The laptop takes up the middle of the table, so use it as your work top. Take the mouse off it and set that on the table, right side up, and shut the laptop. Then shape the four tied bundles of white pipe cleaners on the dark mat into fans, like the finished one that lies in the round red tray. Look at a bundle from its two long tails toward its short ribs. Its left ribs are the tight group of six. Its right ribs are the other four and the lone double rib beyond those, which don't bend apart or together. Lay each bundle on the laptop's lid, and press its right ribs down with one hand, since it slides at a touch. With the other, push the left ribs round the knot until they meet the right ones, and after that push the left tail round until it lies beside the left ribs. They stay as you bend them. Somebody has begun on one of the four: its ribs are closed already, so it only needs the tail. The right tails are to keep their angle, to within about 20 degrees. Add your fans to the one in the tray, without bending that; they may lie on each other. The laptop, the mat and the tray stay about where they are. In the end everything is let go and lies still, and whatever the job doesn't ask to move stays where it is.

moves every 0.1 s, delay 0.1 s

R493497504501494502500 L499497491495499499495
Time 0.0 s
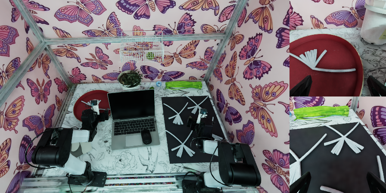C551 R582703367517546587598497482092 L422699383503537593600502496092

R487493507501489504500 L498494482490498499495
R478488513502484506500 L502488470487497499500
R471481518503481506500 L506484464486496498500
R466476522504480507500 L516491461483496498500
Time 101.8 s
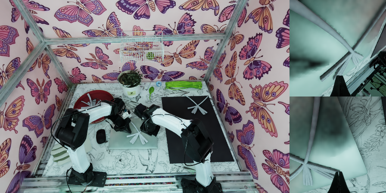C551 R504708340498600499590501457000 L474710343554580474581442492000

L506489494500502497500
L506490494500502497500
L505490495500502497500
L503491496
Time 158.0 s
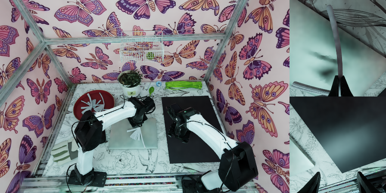C551 R542696329499600499590501457059 L483703356489598518585499553004

L464501528500505501500
L467498527500507500500
L470496526501509500500
L471494526501509499500
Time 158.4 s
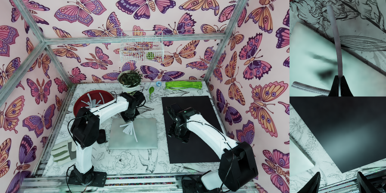C551 R542696329499600499590501457059 L470705366487598517584502554004

L470494527501509499500
L470494527501509499500
L472494528501509499500
L473494530501510498500
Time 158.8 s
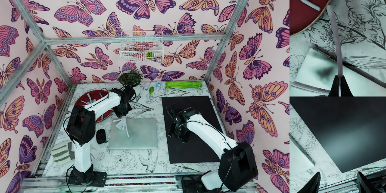C551 R542696329499600499590501457059 L458705374487598517586503551004

L475494532502510498500
L474498532501509499500
L473503531499509500500
L474505531499509500500
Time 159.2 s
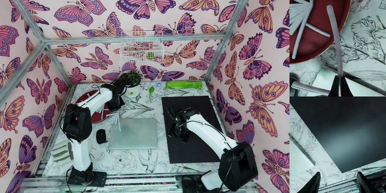C551 R542696329499600499590501457059 L447702383489597519588501548004

L473504531499509500500
L472503530499509500500
L472502530499509499500
L472503529498509499500
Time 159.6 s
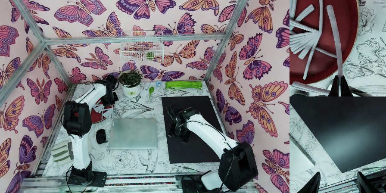C551 R542696329499600499590501457059 L436702393489597520590501544004

L472504528498509499500
L472505527498509500500
L472505526497509500500
L475507524497508500500
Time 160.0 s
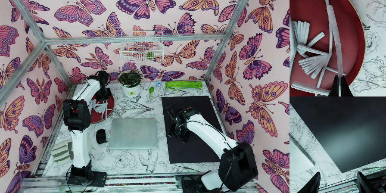C551 R542696329499600499590501457059 L425702403490597521591501541004

L477510522497508499500
L485518514497507499500
L492523509497507499500
L500529505497506499500
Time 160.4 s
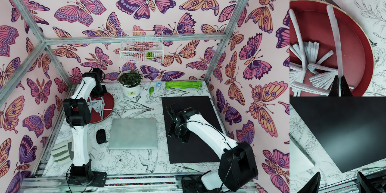C551 R542696329499600499590501457059 L416704410490597521593502537004

L504533505499505498500
L505532504500503498500
L504528504500503498500
L504517507
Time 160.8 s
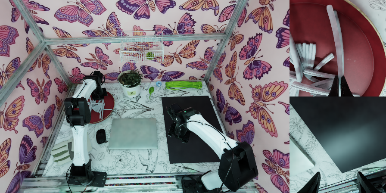C551 R542696329499600499590501457059 L415711409491598518594502535004

L504512509502502499500
L503512505501502499516
L503513503499502499516
L503512502499502499510
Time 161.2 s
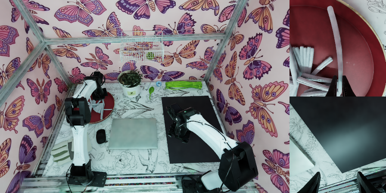C551 R542696329499600499590501457059 L415712411491597520594501535014

L503511502
L503511502
L503511502
L503490501
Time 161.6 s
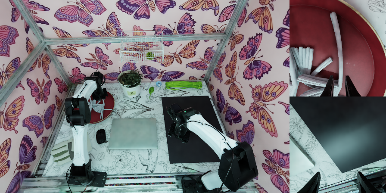C551 R542696329499600499590501457059 L416712411491597520594501534019

L503468500
L502459494506501501525
L502459487512500504525
L502465471515500506528
